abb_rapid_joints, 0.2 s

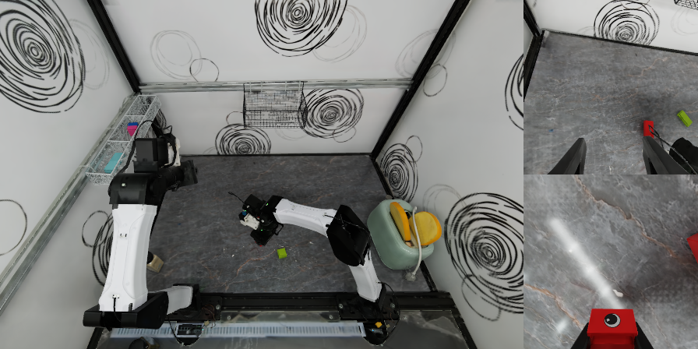R joints 55 122 94 -56 -8 1, 229 64 47, -5 19 -98, 80 -57 -15, 31. L joints -1 73 102 -71 5 -12, 311 286 378, 73 -10 -68, 6 -98 20, 48. Camera -125 55 885, 64 0 -77, -1 -100 -1
T_ROB_R: MoveAbsJ [54.8,121.6,94.3,-55.8,-8.2,1.1], vmax, fine, tool0;
T_ROB_R: g_MoveTo 31.0;
T_ROB_L: MoveAbsJ [-1.1,73.3,101.6,-71.1,4.6,-11.7], vmax, fine, tool0;
T_ROB_L: g_MoveTo 48.1;

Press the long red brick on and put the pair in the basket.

T_ROB_R: MoveAbsJ [51.5,112.7,85.1,-44.7,-15.0,2.3], vmax, fine, tool0;
T_ROB_R: g_MoveTo 0.0;
T_ROB_L: MoveAbsJ [-8.0,73.2,97.8,-74.0,1.9,-17.2], vmax, fine, tool0;
T_ROB_L: g_MoveTo 48.5;
